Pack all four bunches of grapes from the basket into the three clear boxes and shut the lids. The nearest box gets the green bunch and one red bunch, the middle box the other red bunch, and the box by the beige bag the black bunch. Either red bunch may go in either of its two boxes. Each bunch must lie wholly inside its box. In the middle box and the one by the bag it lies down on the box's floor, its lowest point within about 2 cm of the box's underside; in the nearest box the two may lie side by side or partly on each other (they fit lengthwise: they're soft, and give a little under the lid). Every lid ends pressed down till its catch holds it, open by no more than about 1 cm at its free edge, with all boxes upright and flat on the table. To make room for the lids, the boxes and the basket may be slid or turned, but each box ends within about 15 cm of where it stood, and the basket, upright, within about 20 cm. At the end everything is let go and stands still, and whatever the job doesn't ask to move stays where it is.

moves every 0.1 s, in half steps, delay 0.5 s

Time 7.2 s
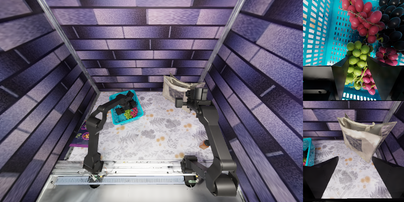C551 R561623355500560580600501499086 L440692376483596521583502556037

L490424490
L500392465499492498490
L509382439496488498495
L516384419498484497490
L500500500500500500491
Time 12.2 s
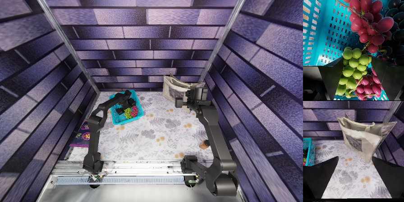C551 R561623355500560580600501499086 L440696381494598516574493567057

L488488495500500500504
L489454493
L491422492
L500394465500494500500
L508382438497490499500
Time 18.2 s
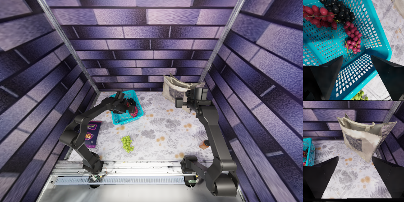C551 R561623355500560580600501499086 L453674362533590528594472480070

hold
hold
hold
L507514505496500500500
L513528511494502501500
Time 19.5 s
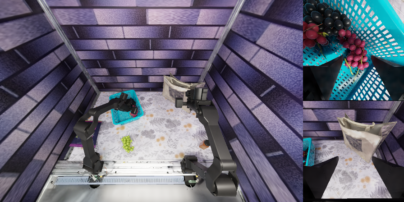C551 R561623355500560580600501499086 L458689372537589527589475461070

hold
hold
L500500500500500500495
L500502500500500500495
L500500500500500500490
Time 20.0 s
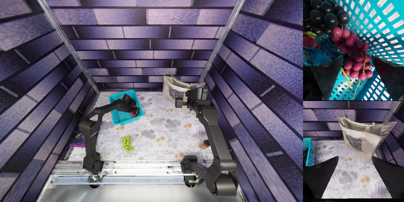C551 R561623355500560580600501499086 L461694374537589526589474461070

L500500500500500500490
L500500500500500500495
L500500500500500500490
L500500500500500500495
L500500500500500500490
L500500500500500500490
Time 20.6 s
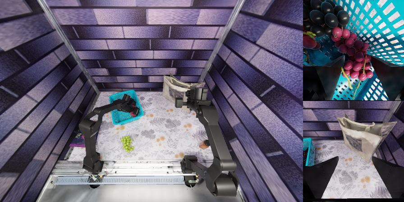C551 R561623355500560580600501499086 L461694374537589527588474461058

L500500500500500500495
L500500500500500500490
L500500500500500500495
L500500500500500500495
R515492489497506499500 L496498493500500500495
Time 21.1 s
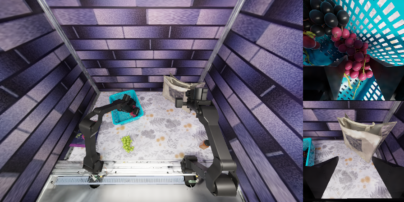C551 R561623355500560580600501499086 L461694374537589526589475461048

R531484477496510500500 L491496489500500500505
R565462453489522502500 L486470485
R592446435485532502500 L484446481
R599442428483538503500 L501410481502502499500
R594446431483540503500 L518388483503506501500
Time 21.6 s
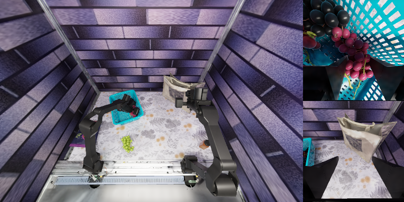C551 R562623355500561580600501499086 L461694374537589527589475461046

R568462449488530503500 L534370483504508502500
R544476468492518502500 L543370478502510503500
R520492486497508502500 L573410467505514504500
R505498497 L603448454507520505500
L622484447507524505500
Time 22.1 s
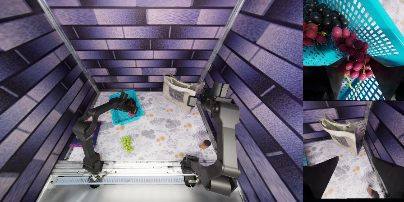C551 R581612341518569571597501474086 L460682370537589526588475461046

L625496448507524505500
L623512449507522505500
L624518451509520504500
L623524449511520503500
L622530452510518501500
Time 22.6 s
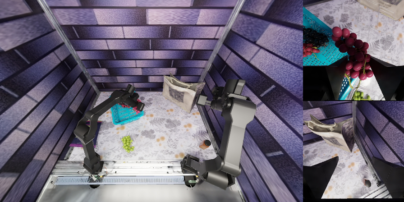C551 R589608335525572565593501463086 L478659362538589525583480448046

L621534450510516501500
L621536453512514500500
L611540456509512499500
L603540459508510498500
L568534474506506499500
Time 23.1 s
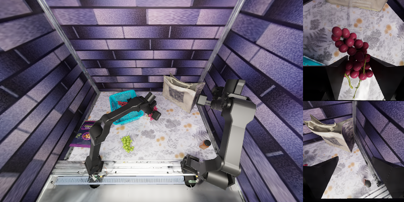C551 R589608336525572565593501463086 L509664349539589524572487431046

L540526486
L517510497
L504504500
hold
hold
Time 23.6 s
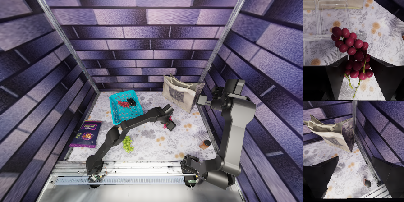C551 R589608336525572565593501463086 L537675337541587526563493423046

hold
hold
L498514501501502502500
L498528501
L498548501
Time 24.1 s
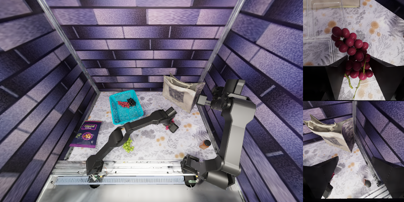C551 R589608336525572565593501463086 L540678336541587527563494422046

L502560499
L503556501
L501548502
L500530500
L500518500
L500508500
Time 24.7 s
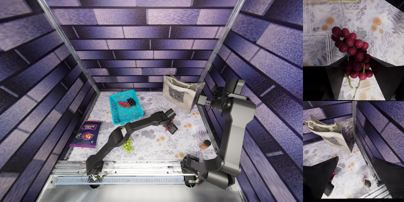C551 R589608336525572565593501463086 L540685336541587527562494422046

L500504500
hold
hold
hold
hold
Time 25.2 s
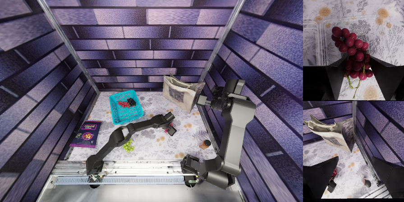C551 R589608336525572565593501463086 L540693336541587527562494422046

L500502500498500501516
L500502500498500501516
L498500501500500500509
hold
hold
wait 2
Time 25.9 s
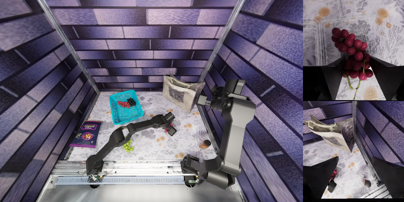C551 R589608336525572565593501463086 L540693336541587527562494422058

hold
L494490497
L487478494
L468450489505506504500
L453428486510514506500
L438440501528534512500
L432462519545550518500
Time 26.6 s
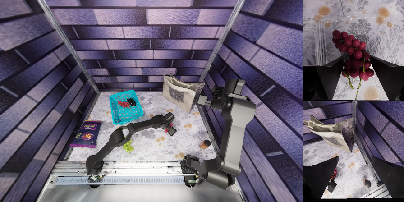C551 R589608336525572565593501463086 L539693336541587527562494422061

L426482527552556525500
L426482527553556527500
L427482526552556530500
L427484526551554533500
L427486526551552535500
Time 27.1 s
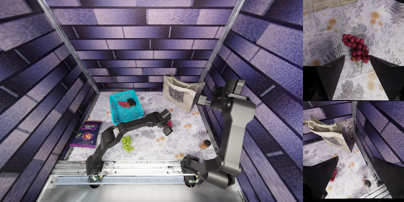C551 R589608336525572565593501463086 L529680335541586530548508413061

L427488526549550536500
L432490526547544537500
L435494524544540537500
L453500515530528529500
L470502508519518517500
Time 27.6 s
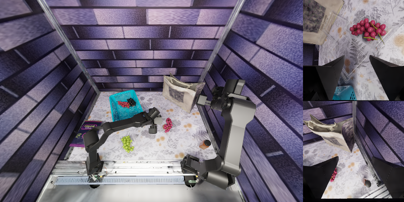C551 R589608336525572565593501463086 L511676341541579545495552414061

L488502503508508507500
L496500500
hold
hold
hold
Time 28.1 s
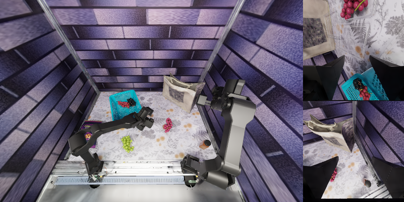C551 R589608336525572565593501463086 L496674347538573557452568444061

hold
L503504505500498500525
L506508510500498500525
L512514516500498500513
L515518521
L515520526500498500500
L515518526
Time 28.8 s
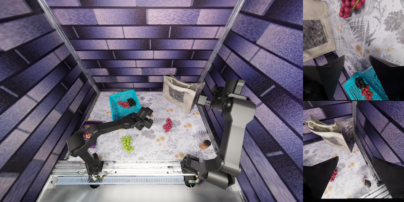C551 R589608336525572565593501463086 L495674347538572558449568447067

L519518524500498500500
L520518526
L519518528500496500500
L520516530
L516496523
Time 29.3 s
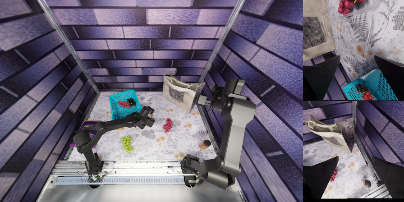C551 R589608336525572565593501463086 L498678352537572558450568446086

L509474516
L507446505
L507432496
L517422481500506500500
L527418471500510500500
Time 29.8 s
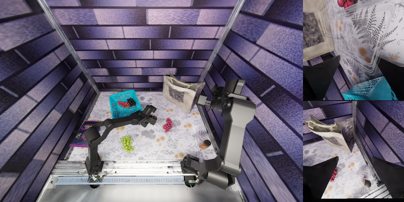C551 R589608336525572565593501463086 L502682358535573559452568445086

L542424461500512500500
L550432455500514500500
L559450447497518502500
L564464442491520505500
L569484439491520508500
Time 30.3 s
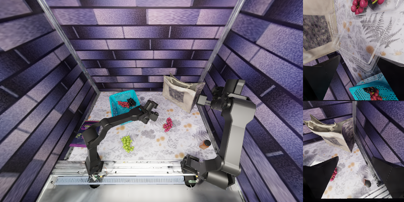C551 R589608336525572565593501463086 L505668358536573558451568446086

L570496438491520508500
L570516441491520508500
L569528439491520505500
L560534451494516501500
L550532459495514499500
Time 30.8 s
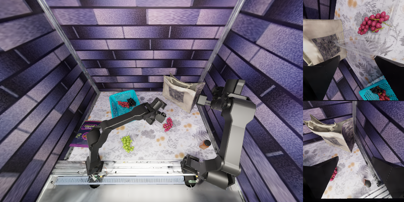C551 R589608336525572565593501463086 L519654345543575550442565451086

L535506505502504487500
L524482546508496477500
L530506540506496483500
L540538514503502494500
L542562485499506503500
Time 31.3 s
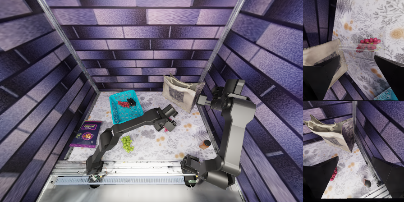C551 R589608336525572565593501463086 L535659331546580538432560457086

L535566480497506506500
L525556483497504506500
L517550490497504506500
L509536495
L503526498
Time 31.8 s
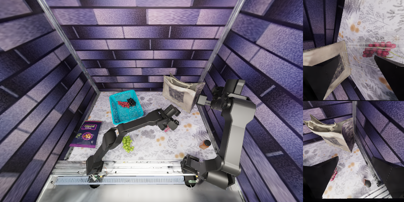C551 R589608336525572565593501463086 L544664336555574540439567459086

L502512499
L500508500
L500508500
L499508498
L499508498
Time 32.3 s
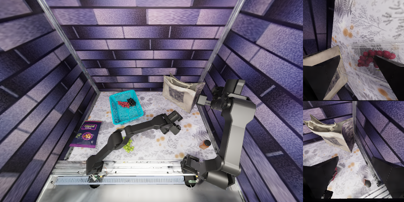C551 R589608336525572565593501463086 L548675333552577537435564459086

L499508498
L500506500
L500506500
L499498498499500503495
L499488498499500503495
L497462499500498500491
L498432501501498495500
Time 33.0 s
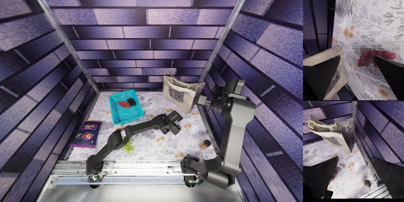C551 R589608336525572565593501463086 L548675333553576537435565460086

L467444519487472486500
L435466535470448480500
L418488546463434480500
L418496543464434482500
L419498540465432479500
L420498542466432478500
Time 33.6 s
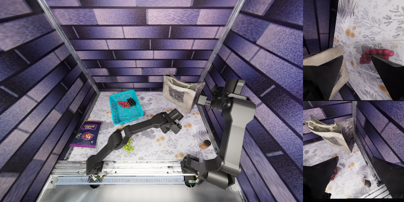C551 R589608336525572565593501463086 L547668333552577537436564457071

L418498543469432479500
L422496541469432479500
L422496541471430478500
L422496541473430477500
L420500542474428478500
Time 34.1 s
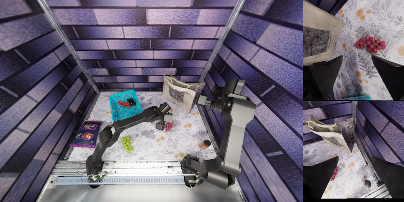C551 R589608336525572565593501463086 L528666343542581542485552416072

L421498539475428477500
L424498540477428476500
L424496540480428474500
L424498540481428476500
L423498538481428476500
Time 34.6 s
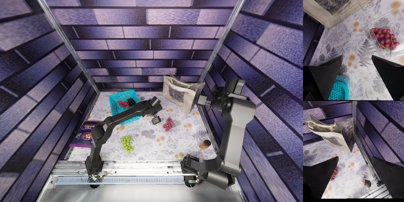C551 R589608336525572565593501463086 L509665354530585544546528416072

L424500540484426477500
L424500540486426476500
L424502540489426477500
L425506539489426477500
L425510539490426476500
